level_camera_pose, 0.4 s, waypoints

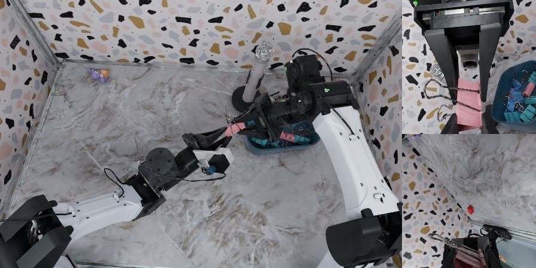R 107 609 337, -74 66 10, 49 63 -60, 25. L 71 618 315, 80 -6 60, 47 68 -56, 23. Camera 873, 2 89 46, 100 -2 0
R527652334426566510549563440025 L518654329580494560547568444023

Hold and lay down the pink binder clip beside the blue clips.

R527652333426566508550563440041 L518654328581494559547568443016
